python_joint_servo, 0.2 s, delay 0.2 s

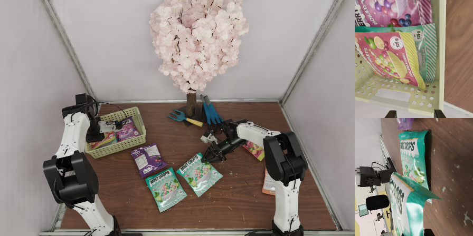R joints 18 122 85 -64 -64 -9, 301 -46 94, -36 83 -42, 12 -41 -90, 14. L joints 15 104 95 -64 -2 90, 394 421 162, 28 11 -95, -92 -26 -30, 34. Camera -112 52 882, 64 2 -76, 0 -100 -2
right.servo_j([0.314, 2.128, 1.486, -1.116, -1.116, -0.159])
right.gripper.move(0.014)
left.servo_j([0.257, 1.810, 1.660, -1.109, -0.039, 1.565])
left.gripper.move(0.034)

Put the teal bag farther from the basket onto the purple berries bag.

right.servo_j([0.327, 2.078, 1.491, -1.131, -1.121, -0.167])
right.gripper.move(0.000)
left.servo_j([0.257, 1.810, 1.660, -1.108, -0.039, 1.565])
